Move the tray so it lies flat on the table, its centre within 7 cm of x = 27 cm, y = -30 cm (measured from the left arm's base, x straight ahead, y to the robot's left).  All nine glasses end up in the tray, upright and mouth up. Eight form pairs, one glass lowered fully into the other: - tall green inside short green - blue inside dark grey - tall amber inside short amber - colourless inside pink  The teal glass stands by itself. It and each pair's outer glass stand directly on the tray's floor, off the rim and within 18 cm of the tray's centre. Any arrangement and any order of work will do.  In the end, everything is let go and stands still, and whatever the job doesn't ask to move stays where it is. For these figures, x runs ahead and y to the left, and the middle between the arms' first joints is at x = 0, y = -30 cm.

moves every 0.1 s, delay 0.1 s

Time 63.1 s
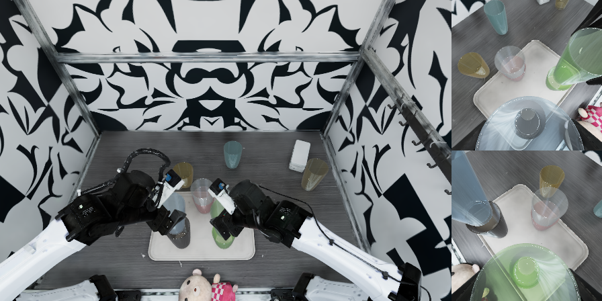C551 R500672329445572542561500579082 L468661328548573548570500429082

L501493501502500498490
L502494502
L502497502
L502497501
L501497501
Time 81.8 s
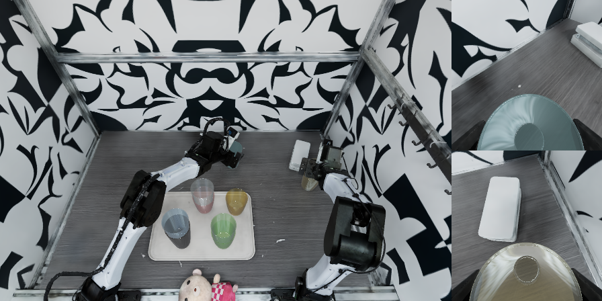C551 R594700391517572567597500475089 L514705417559549565574501432089

R501499502 L502499499
hold
hold
hold
hold
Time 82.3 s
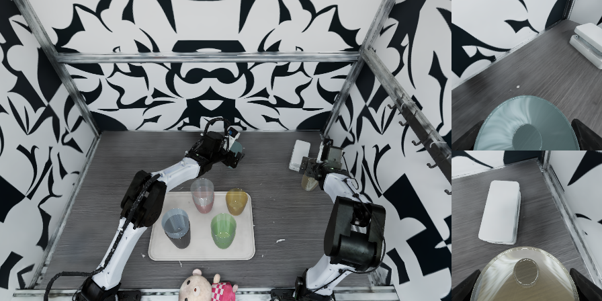C551 R595699391517571568597500475089 L515705417559549564574501432089

R500501499499500500470 L500500500500500500470
R500501499499500500470 L500500500500500500470
R491493494497496501479 L495490496500501501482
R482486489495492501479 L490481491500503501482
R461472482496484501479 L471465484501504501482
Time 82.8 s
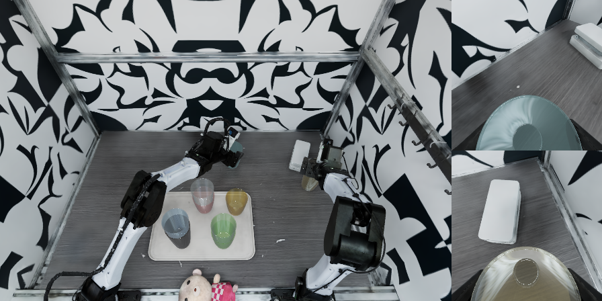C551 R593699390515574566598499478082 L514705416559549564573500432078

R443458475497477501490 L453450476502504500490
R424447471500468501490 L434442470504505499490
R416445469501462502490 L423435472507504497490
R414452466501459502490 L421443468509505497490
R414460464500457502490 L425454463510506497490
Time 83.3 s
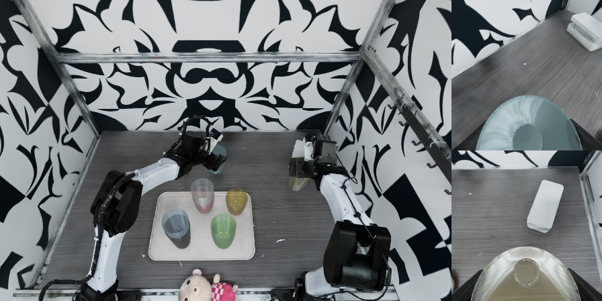C551 R569683383492573568599499513082 L490695405558554561573498432078

R413467462499456502490 L433471453509507497490
R413468462500455502490 L438482446509508498490
R412471462500458502490 L446490439509508498490
R412474461501460502490 L452492435509507498490
R418480465502468502490 L463493435510507498490
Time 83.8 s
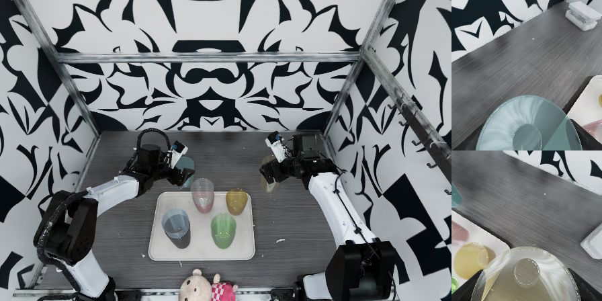C551 R535672372458573554578499562082 L462697382560554559572497430078

R425485471503475502490 L472495437510506498490
R443496476501482501490 L483497449508505498490
R457504480499487501490 L489502459506503499490
R477503489500493501490 L495497478506502499490
R489500495500497501490 L497494490506502499490
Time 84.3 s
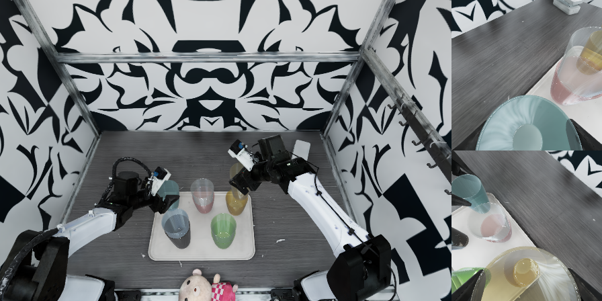C551 R512672363444572541558499581082 L454701361561554558570497429078

R496499498 L499489498506502498490
R497499497 L499488500507502498490
R497499497 L499489499506502499490
R497499497 L499490499506502499490
R497499497 L499491498505502499490
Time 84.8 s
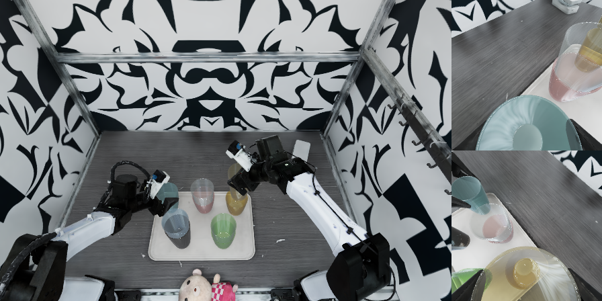C551 R512672363444572541558499581082 L454700361562552559570499428078

R498499497 L500494498503501499490
R499499498 L500497499
hold
R500500498
hold
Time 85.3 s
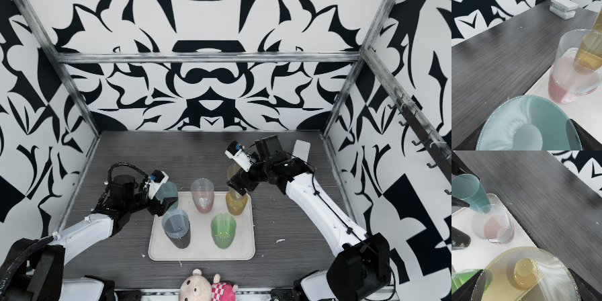C551 R512672363444572541558499582082 L454698361563549560569501427078

hold
R500498498
R500497499
R500497499
R500498499
R500498499
hold
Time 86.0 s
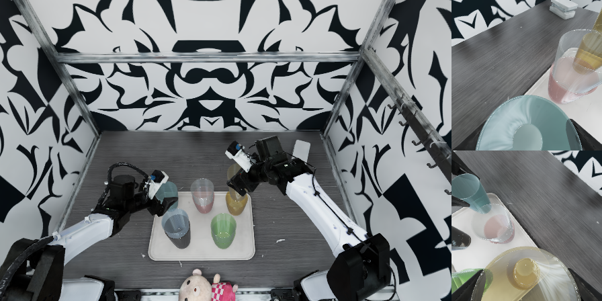C551 R512671362444572541558499582082 L454698361563549560569501427078

hold
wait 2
R497505501501500500490 L501506501501500498490
R495510502503500501490 L503512502502501496490
R494523503503499501490 L502517501500501497490
R496532505504500501490 L501517501499500499490
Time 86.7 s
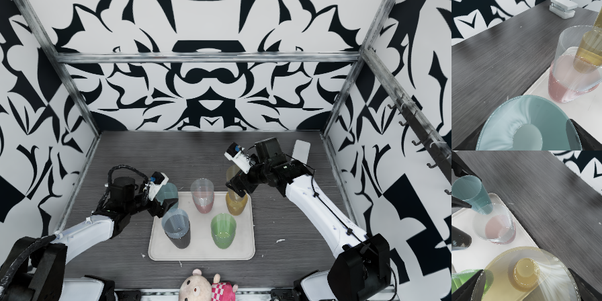C551 R511675361443572540557500582082 L454702360563549560569500427078

R497538506504500501490 L501507502
R498539507504500501490 L501501503
R497533507504500501490 L501500503
R497530508503500501490 L501502502
R498524507502500500490 L501503501
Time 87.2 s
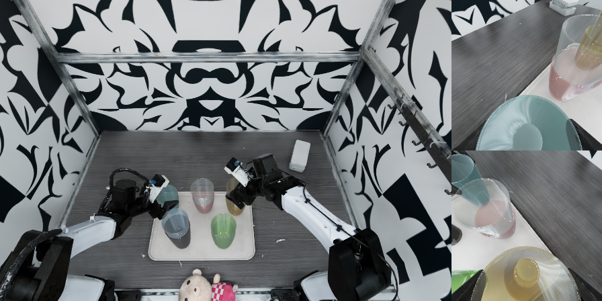C551 R511690360443571540557500582082 L454703360564548560569501427078

R499523504499500499490 L501503501
R500515503 L501503501
R500511503 L501502501
R500509503
R500509502
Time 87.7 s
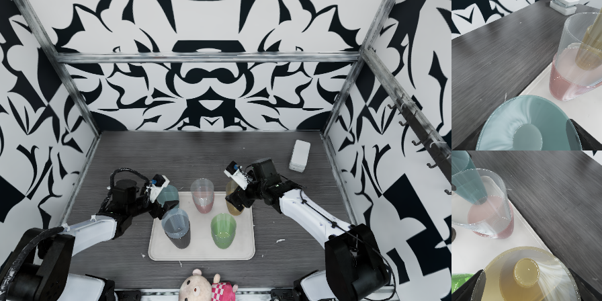C551 R511694360443571540557499582082 L454704360564549560569500427078

R500510502
R500510502
R500509501
R501505501
hold
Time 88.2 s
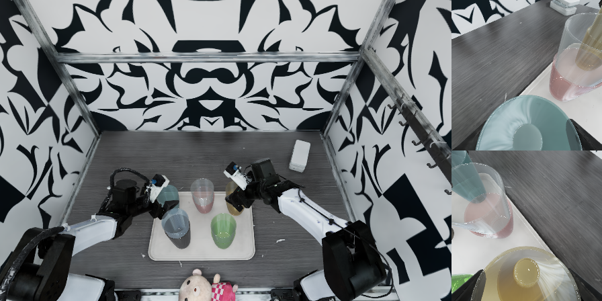C551 R511696361443572539557500582082 L454704361564548560569500428078

hold
hold
R500500500501500500514 L500499500500500500514
R500500500501500500509 L500499500500500500512
R503490495498500499508 L498492495497501500510
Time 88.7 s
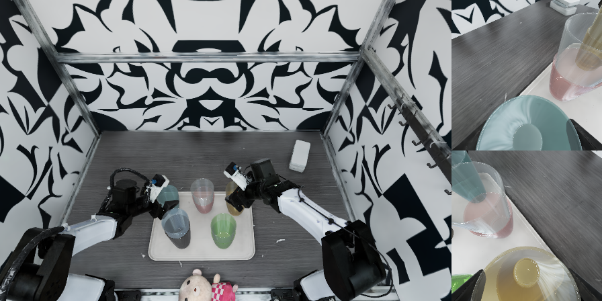C551 R511696361443572540557500582089 L454704361564548560569500428089

R506482490496500498500 L497484490494501501500
R508468488496499498500 L494469488493500501500
R507453489 L491456489494498501500
R512450479 L482451478494494501500
R519456466 L476454465492491501500
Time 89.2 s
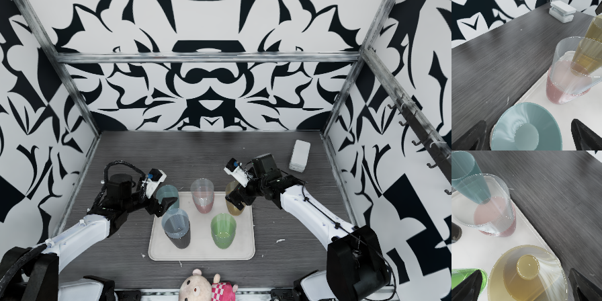C551 R511685359443572539556500583089 L452690359563548561570500428089

R527462450496500499500 L474456453492488501500
R531463442495500499500 L476457449492486502500
R528466450497501500500 L485464455495490501500
R523469461499501500500 L492471463497494501500
R514482476 L496490476495497502500
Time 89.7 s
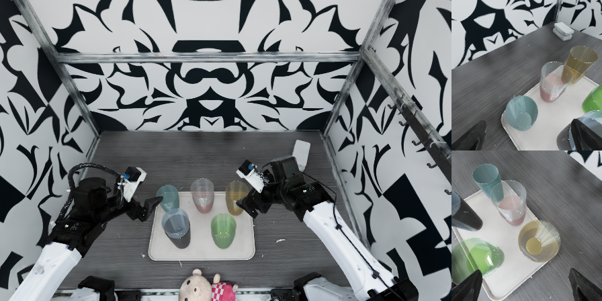C551 R522669343443571541557499582089 L446666342557543570577502436089

R507492486 L496500487494497502500
R504498491497500499500 L496506494494497502500
R503497493 L497505496496498502500
R502496495 L498502497497499501500
R502495496 L498500497
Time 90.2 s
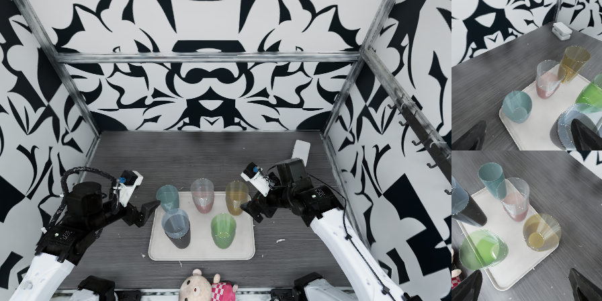C551 R523669341443572540557500582089 L446667340555546570578500438089

R502495497 L499499498
R501496498 L499498499
R501497498
R500498499
R500497500
